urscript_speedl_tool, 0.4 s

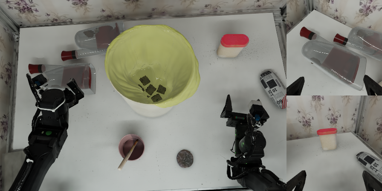R 317 884 214, 13 16 98, 99 3 -14, 96. L -310 854 257, -22 59 78, 87 -24 43, 96. Camera 1013, -3 97 26, 100 3 0

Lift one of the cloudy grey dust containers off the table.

speedl(in_tool([0.000, 0.000, 0.000, 0.00, 0.00, 0.00]), a=5) # right
rq_move(0) # right
speedl(in_tool([0.055, 0.020, 0.039, 0.38, -0.23, -0.47]), a=5) # left
rq_move(1) # left
